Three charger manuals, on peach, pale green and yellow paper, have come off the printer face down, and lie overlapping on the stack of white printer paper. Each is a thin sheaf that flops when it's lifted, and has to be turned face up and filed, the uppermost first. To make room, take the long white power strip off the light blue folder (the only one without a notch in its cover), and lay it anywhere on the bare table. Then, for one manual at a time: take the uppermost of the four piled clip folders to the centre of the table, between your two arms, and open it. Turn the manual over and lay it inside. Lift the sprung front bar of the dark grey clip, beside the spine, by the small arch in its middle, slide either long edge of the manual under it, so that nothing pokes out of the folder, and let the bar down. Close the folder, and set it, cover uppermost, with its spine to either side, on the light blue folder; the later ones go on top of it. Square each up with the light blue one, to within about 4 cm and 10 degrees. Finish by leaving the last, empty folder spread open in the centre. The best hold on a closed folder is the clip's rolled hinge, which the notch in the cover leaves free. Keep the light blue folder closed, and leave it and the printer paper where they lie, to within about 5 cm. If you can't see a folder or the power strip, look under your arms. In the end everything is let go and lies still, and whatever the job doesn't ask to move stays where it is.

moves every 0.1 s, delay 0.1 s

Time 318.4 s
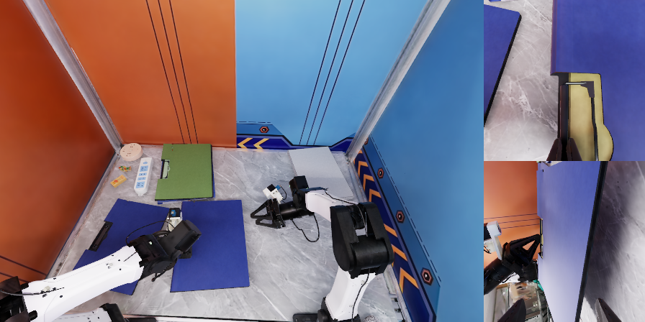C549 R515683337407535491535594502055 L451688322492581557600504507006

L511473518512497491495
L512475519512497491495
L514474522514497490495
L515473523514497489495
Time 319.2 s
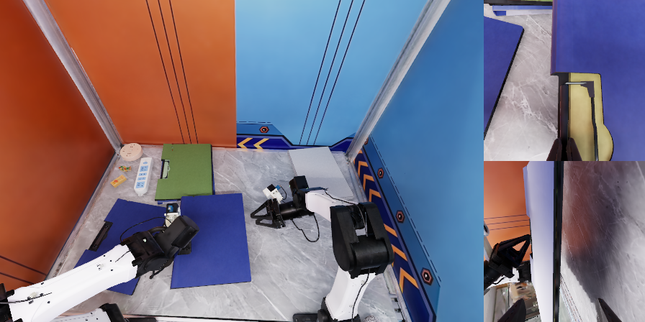C549 R515683337407535491535594502055 L453683324495579561600499509006

L507493510506499496495
L505496506504500497495
L504498503
L502499501
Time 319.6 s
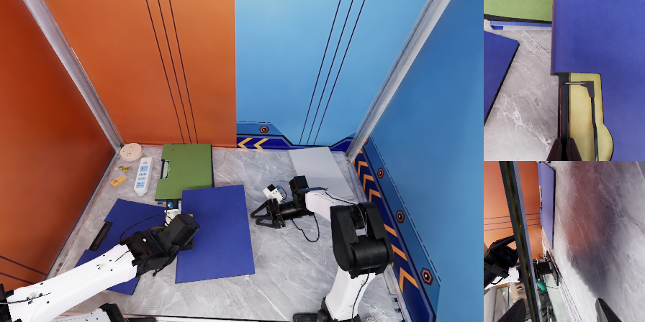C549 R515683337407535491535594502055 L454681327497576565599495510006

hold
L500502498
L499502498
L499502498
L499502498
L500503498
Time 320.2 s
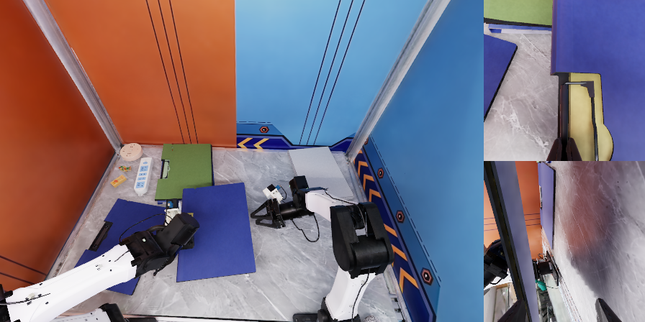C549 R515683337407535491535594502055 L455681327498575566599494510006

L499503498
L499503498
L499503499
L499503498
L499503498
L492503512
L485502525499500502495
L480501537
L490501529
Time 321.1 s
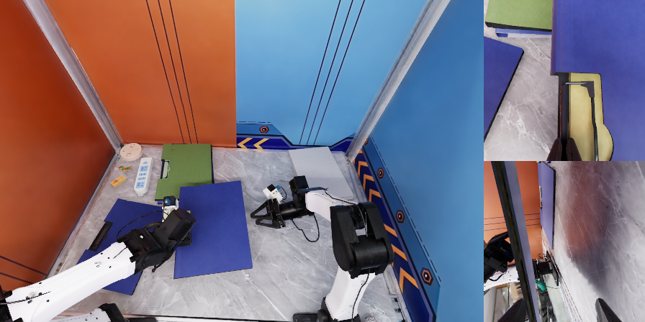C549 R515683337407535491535594502055 L449682332493576565599497514006

L496497532500505500495
L498492538501506498495
L494490547502505497495
L496490537502504497495
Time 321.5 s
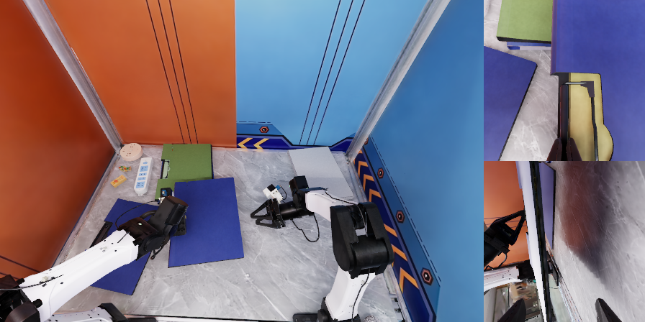C549 R515683337407535491535594502055 L443683341491577563599500514006

L498491536502505498495
L497491538502506498495
L493492546502505498495
L494492537502503497495
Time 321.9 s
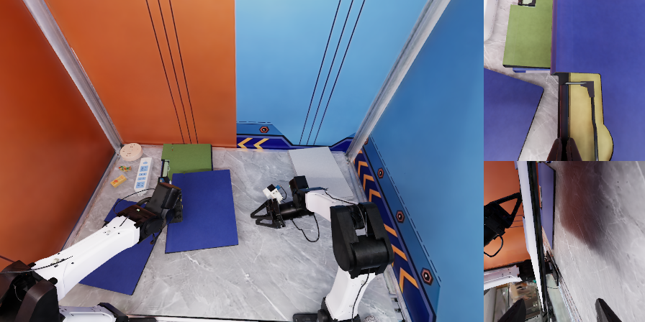C549 R515683337407535491535594502055 L439683351490577563599502513006

L495492537503504497495
L495492540502505497495
L491492547502505498495
L494492538503504498495
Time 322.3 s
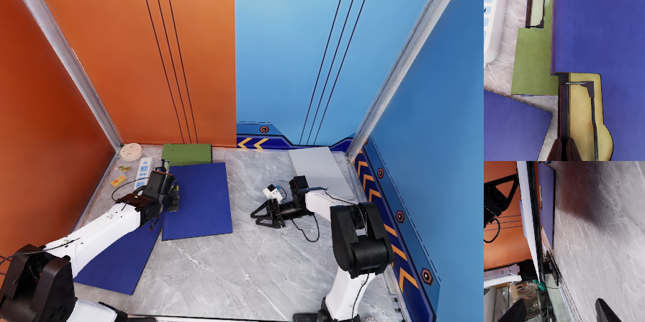C549 R515683337407535491535594502055 L434683361490578562599503513006

L494492537503505498495
L494493539502505498495
L489494547502504498495
L491495536502503498495
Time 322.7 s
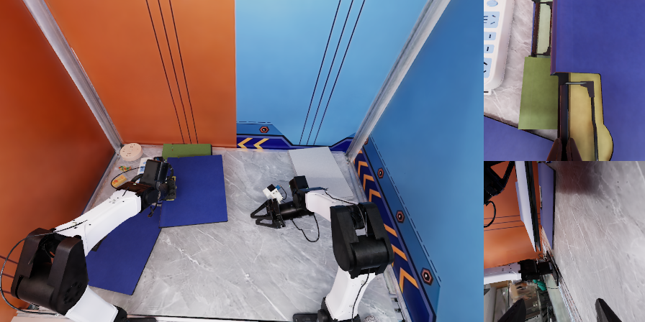C549 R515683337407535491535594502055 L430682372489577563599504512006

L491496534501504498495
L492496537501505497495
L489495546501504497495
L491497533501504497495
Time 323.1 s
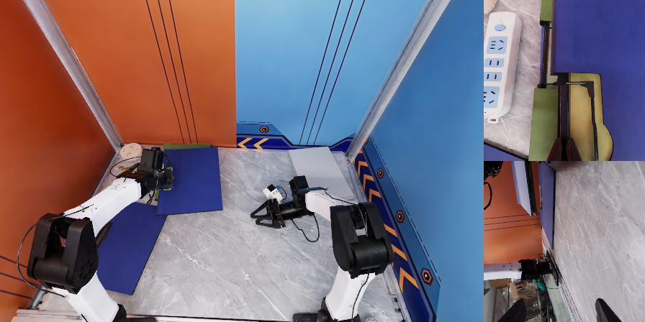C549 R515683337407535491535594502055 L425681383488576565599504513006

L491500530499504498495
L491501531498505498495
L489500542499504498495
L485505543499503499495
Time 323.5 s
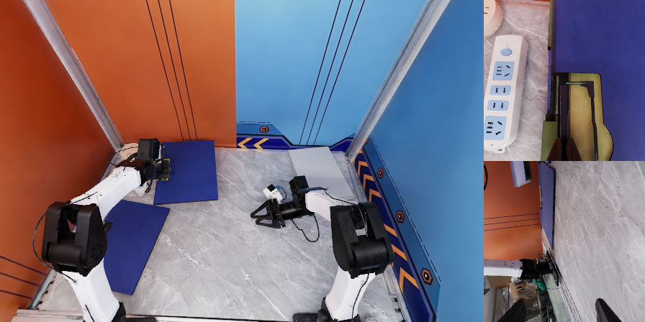C549 R515683337407535491535594502055 L420680394488575565599505512006

L484511539498503499495
L491512525498504499495
L497520516498504499495
L501524510498505499495
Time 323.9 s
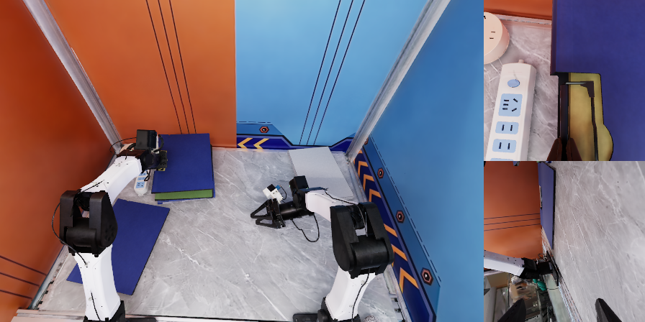C549 R515683337407535491535594502055 L415683403485575564599508513006

L504519510499504499495
L504522510500504499495
L504520509501503499495
L504518509502503499495
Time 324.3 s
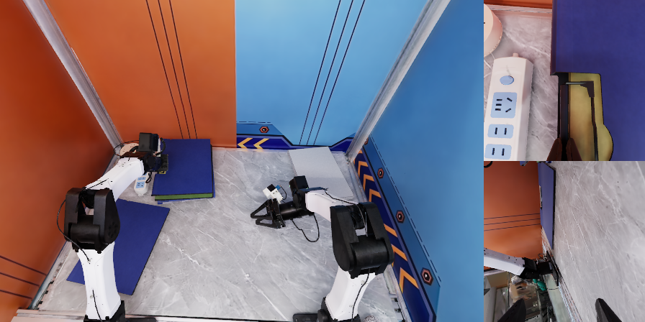C549 R515683337407535491535594502055 L415688404485576563599510511006

L504520508
L504519506
L504518506
L504517505
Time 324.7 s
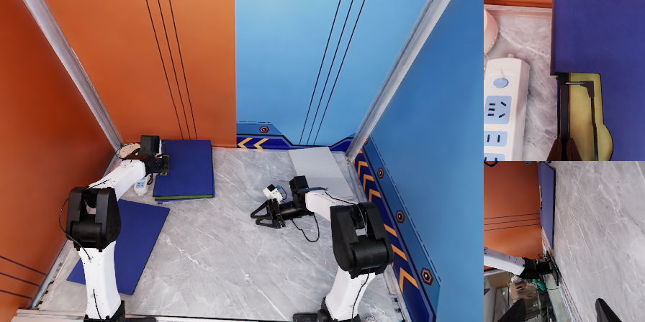C549 R515683337407535491535594502055 L415692404485576563599510511006

L504515505
L504517504
L504518504
L504517504
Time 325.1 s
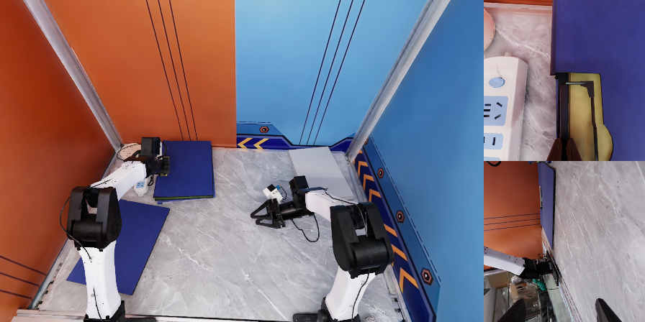C549 R515683337407535491535594502055 L415693405485576564599510511006

L504515504
L504512504
L504510504
L504510504
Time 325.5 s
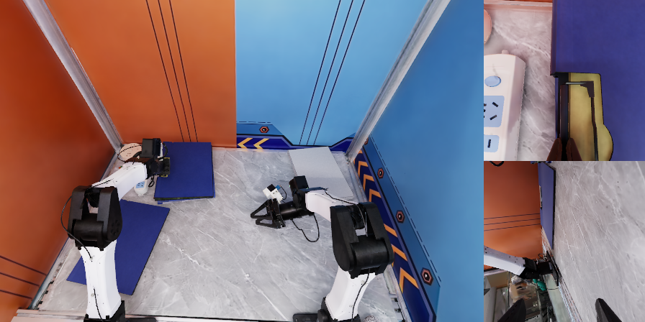C549 R515683337407535491535594502055 L415695405485575564599510511006

L503509502
L503506501
L502503501
L502503500
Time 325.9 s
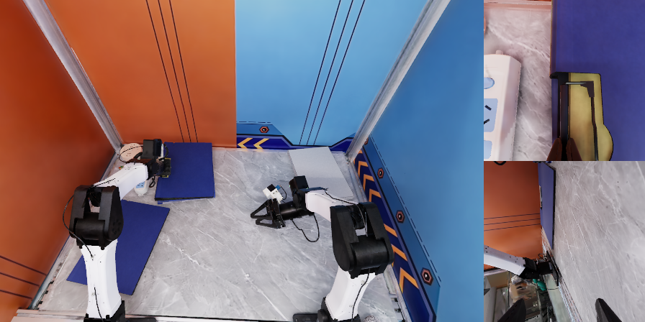C549 R515683337407535491535594502055 L415696406487576564599510509006

L501503500
L501503500
L500503500
L500503500
